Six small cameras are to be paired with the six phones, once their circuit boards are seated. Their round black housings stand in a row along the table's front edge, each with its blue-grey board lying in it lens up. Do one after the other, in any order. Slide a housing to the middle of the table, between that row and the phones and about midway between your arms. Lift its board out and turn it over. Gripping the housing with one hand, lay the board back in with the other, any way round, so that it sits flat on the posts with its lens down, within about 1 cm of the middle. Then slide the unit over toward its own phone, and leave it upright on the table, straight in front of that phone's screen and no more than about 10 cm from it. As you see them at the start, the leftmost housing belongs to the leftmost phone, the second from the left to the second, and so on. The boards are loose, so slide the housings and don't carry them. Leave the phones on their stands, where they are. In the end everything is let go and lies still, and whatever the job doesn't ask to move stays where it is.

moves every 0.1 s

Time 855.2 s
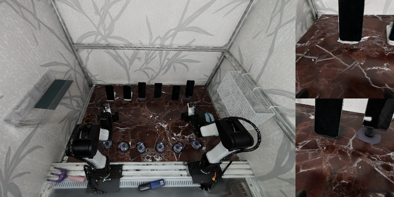C551 R579699383490544589598490516095 L427695376478539589598505522095

L500501495497502501489
L500503490495504502489
L501500484491509504494
L501496479488512505500
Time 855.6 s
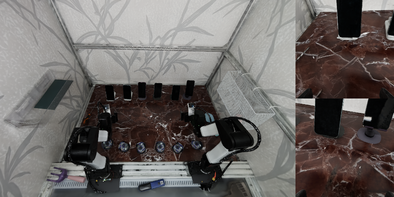C551 R580699383490544589598490516095 L427695374480542588598508519085

L502493476484516506500
L506496474481518507500
L508502471477520508500
L509505469476521508500
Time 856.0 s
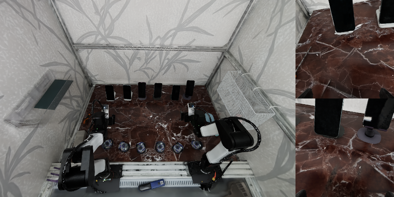C551 R580699383490544589598490516095 L427690366489553584599517502084

L509507465475521507500
L509508463474521507500
L510507462474521507500
L509505462475521507500
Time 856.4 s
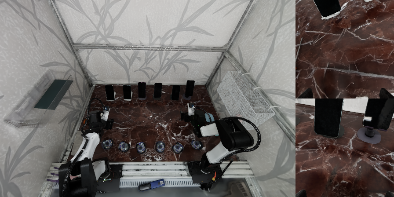C551 R580699383490544589598490516095 L428690357498570571595523480084

L509504461476521506500
L508503460476521506500
L507506460476521507500
L506509459476520507500
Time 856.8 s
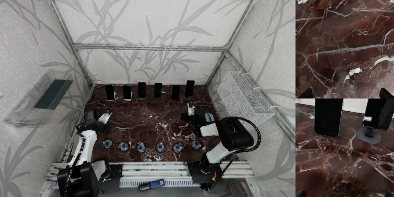C551 R580699383490544589598490516095 L428691347503584554588523458084

L505513459476520507500
L504514459475520507500
L504515459476520508500
L504514460477519508500
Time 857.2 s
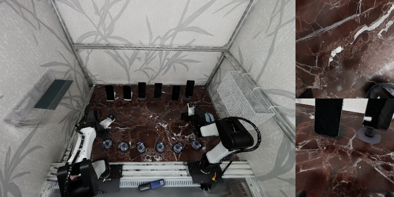C551 R580699383490544589598490516095 L430695338506593535578518440084

L504509468483515506500
L503507471484514505500
L502505474485513505500
L502505475485512505500
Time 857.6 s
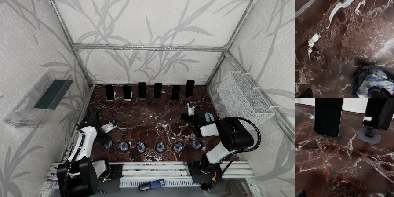C551 R580699383490544589598490516095 L431699328504598517566510426084

L501502481489509503500
L500500484490508503500
L500500485491507503500
L500500486491507503500
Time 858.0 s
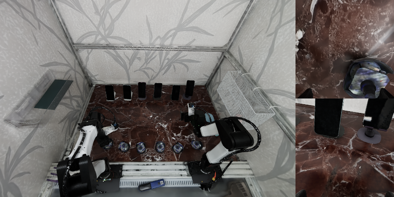C551 R580699383490544589598490516095 L431700325502599510560507420084

L501500485491507503500
L500500485490507502500
L500499487491506502500
L501499488492505501500
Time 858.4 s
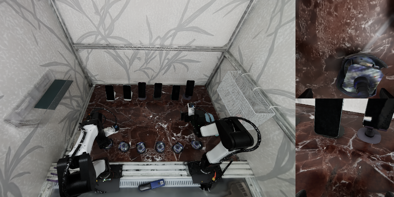C551 R580699383490544589598490516095 L431701322500600503555503417084

L501498490494504501500
L501497491495503500500
L501497492496502500500
L501497493496501500500
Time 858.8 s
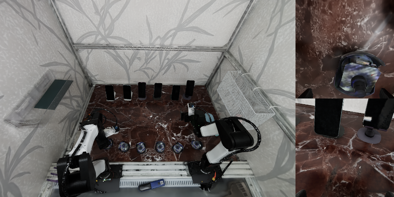C551 R580699383490544589598490516095 L431701321499600502553502415084

L501497494496501500500
L501497494496501500500
L502497494497500500500
L501497495
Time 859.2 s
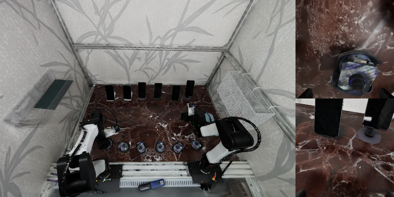C551 R580699383490544589598490516095 L431701320499600500553500415084

L501497497
L500498499
hold
hold
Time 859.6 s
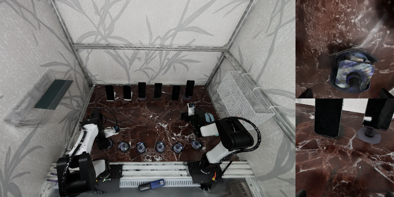C551 R580699383490544589598490516095 L431701320499600498553499415084

hold
L505502502501503500500
L509505504502507500500
L516509505502511500500
L518512505502512500500
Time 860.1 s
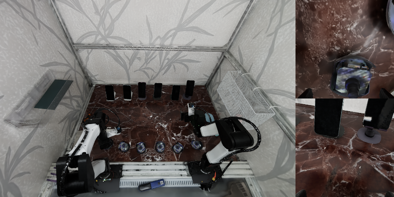C551 R580699383490544589598490516095 L434701321499600500545500411084

L518515502501512500500
L511513500500507500500
L506514500500504500500
L503515500499502500500
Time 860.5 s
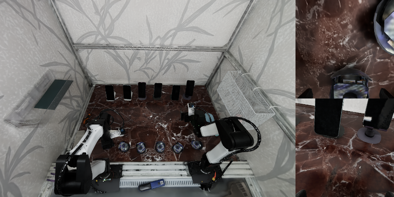C551 R580699383490544589598490516095 L438703322499600501537501407084

L503517499499503500500
L503516499
L503514500
L502514499499502500500
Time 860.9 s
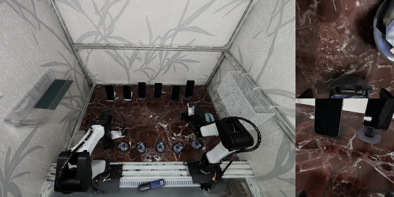C551 R580699383490544589598490516095 L439706322499600500535501406084

L501515497
L500513496
L500510496
L500507498
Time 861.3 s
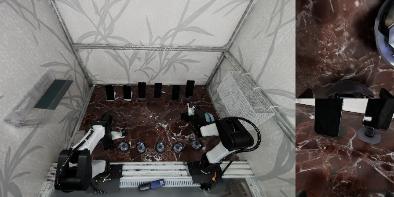C551 R580699383490544589598490516095 L439708322499600500534500406084

L500507497
L500507497
L500507496
L500506497
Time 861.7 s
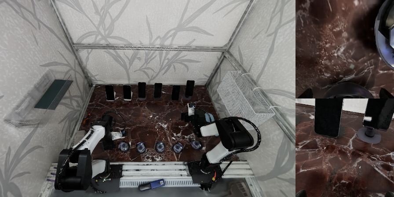C551 R580699383490544589598490516095 L439709321499600500534500406084

L500503498
hold
hold
hold
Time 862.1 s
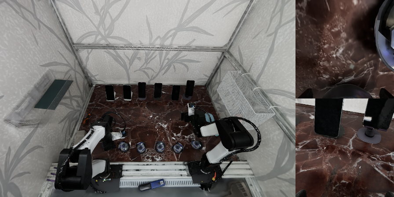C551 R580699383490544589598490516095 L439709321499600499534500406084

hold
R494495500500498503478 L500500499499500500467
R488491499499497506478 L500500500499500500467
R481485495496495512487 L500497505501499500483
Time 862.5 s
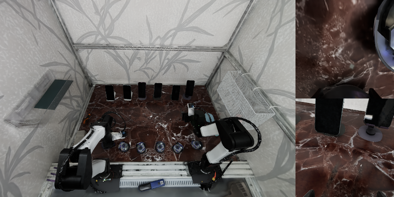C551 R579700383490546588598490516074 L439709321499600499534500406057

R474477491495494517500 L500493510503498500494
R470473489493493521500 L502492513503497500494
R466473487490493524500 L504492515503497499494
R465477485488492525500 L512492524503495499504
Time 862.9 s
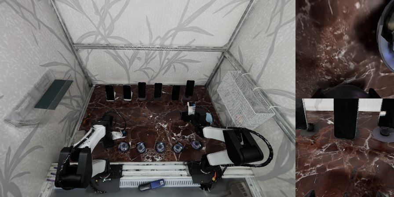C551 R572693379477547585597507522073 L440709322499600499534500406057

R465479483486492526500 L518492531503492499500
R472484485486493524500 L526493538503490499500
R479485489487494523500 L528493542503488499500
R484486492490496520500 L527494540503487499500
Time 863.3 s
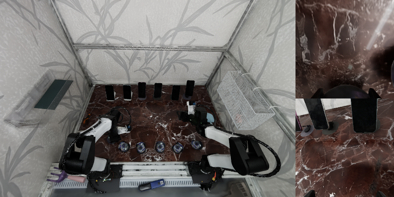C551 R564689373460551576591533526073 L448709331499600498538498407057

R486488494491496519500 L528494539503486498500
R488488497492496519500 L530494538503486498500
R489487499493495519500 L531494536503486498500
R488483501494494520500 L534495535502486499500
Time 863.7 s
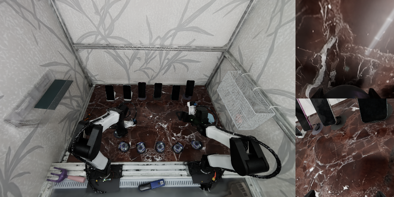C551 R561689371451551570584548524073 L456709340500600498545499411057

R487482502494493521500 L536495532501485499500
R487483502495494519500 L532495527500487500500
R488483502496494518500 L531496524500487500500
R488483501496494518500 L531496523499487500500
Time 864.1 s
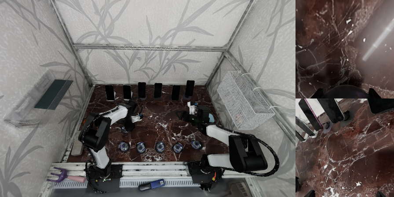C551 R559688370440548564574564522073 L468708349500600499553499415057

R489483502496494518500 L532496523499487500500
R489484501496494519500 L535496524499487500500
R488486499495493519500 L536496522499487500500
R489487498495494518500 L534497520499488500500
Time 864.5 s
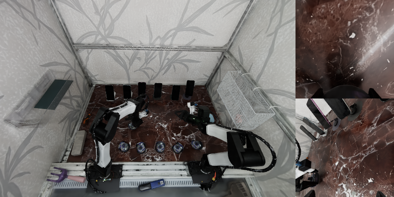C551 R556688368429541557560578518073 L481708358501600499560499420057

R489489496495494519500 L535497518499488500500
R490489495494494519500 L536497517499488501500
R491492494494494518500 L535497517499489501500
R490490494494493518500 L537498516499489501500
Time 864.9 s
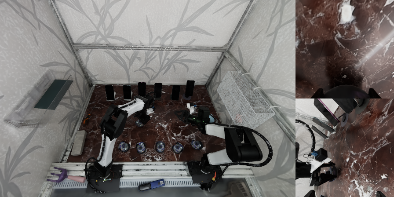C551 R554687367422534552547587514073 L492708363501600499565499424057

R489488495496493518500 L536498514498488501500
R490486496497494516500 L534499513498489501500
R492485499499495513500 L535499512498489501500
R495484501501496510500 L535499511497489501500
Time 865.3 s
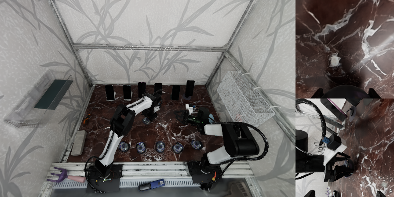C551 R551686365415526546533594509073 L505709369502600500571498429057

R497487502502497507500 L524499507497490501500
R498490502502498505500 L516500503497492502500
R499492501502499503500 L509500500497493502500
R500494501501499502500 L506500500498495502500
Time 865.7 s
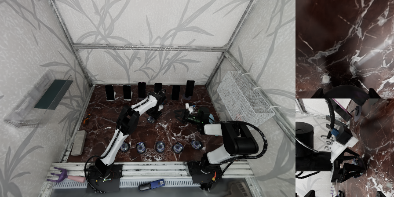C551 R550684366413521545529595510073 L514709372502600499575498434057

R500496501 L503501500499498501500
R500496500 L500493498500498500527
R500496501 L500485500501496499527
R501497501 L500482501502496498517
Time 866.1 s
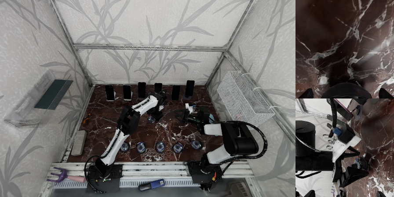C551 R550683366413520544527596510073 L514709371501600498576498435083

R501498501 L500480501502497498500
R501498502 L501476502505498496500
L501472502507498494500
L500469501511498489500
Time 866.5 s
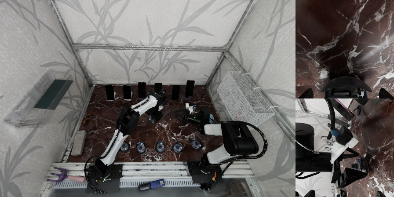C551 R550683366413520544527596511073 L513707370502600499576498435083

L501467502515498485500
L501471504519499482500
L505474508522500479500
L508481512524501478483
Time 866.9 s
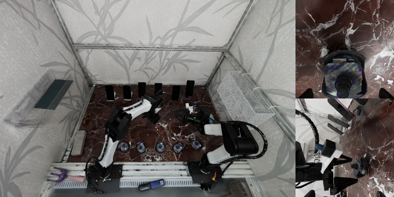C551 R550683366413520544527596511073 L509703364512599511576498435080

L510485515524501479483
L512485519520501482490
L513485521516501486500
L513485521513500488500
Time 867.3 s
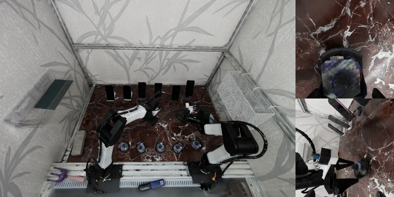C551 R550682366413520544527596511073 L509704364523595523574498433066

L509488516510500491500
L505490512508500492500
L505488512507500493500
L505485512506499494500
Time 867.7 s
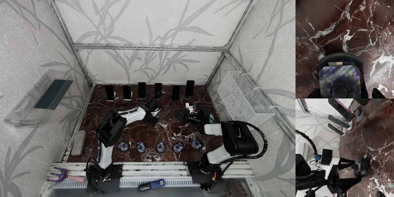C551 R550682366413520544527596511073 L510706365526593526574499432066

L505483512506499494500
L504484511505499495500
L504484511505499495500
L503484510505499495500
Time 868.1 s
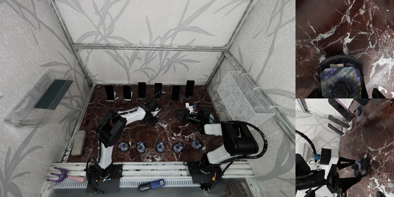C551 R550682366413520544527596511073 L510705366527592527574499433066

L503486509504499495500
L502490507503499496500
L502496503
hold
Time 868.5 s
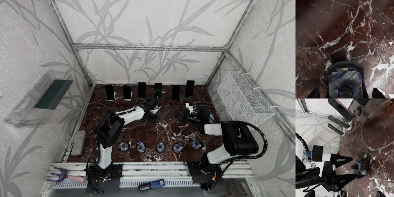C551 R550682366413520544527596511073 L511702368530590531574498433066

L500502499
L500502499
L500502499
L500502499
L500502499
L500502499
L500502499
L500502499
hold
L499502499
hold
L500502499
hold
L500501499500500501460
L500501499500500501460
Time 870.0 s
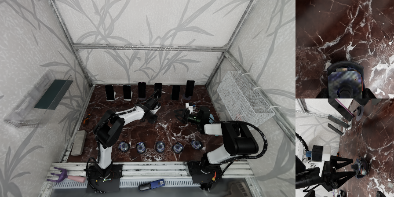C551 R550683366413520544527596511073 L511702368530590531574498433037

L500501499500500501462
L499501500500500501483
L499501500500500501492
L499501500500500501493
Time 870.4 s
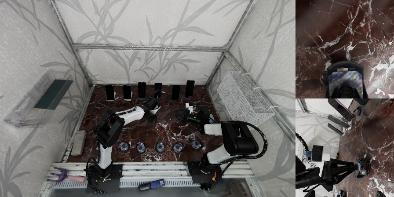C551 R550683366413520544527596511073 L511702368530590531574498433017

L499501500500500500493
L499501500499500500493
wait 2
L500500499
L500499499498499500490
L499496499497498498490
L499493499496498496504
L500484499494497491500
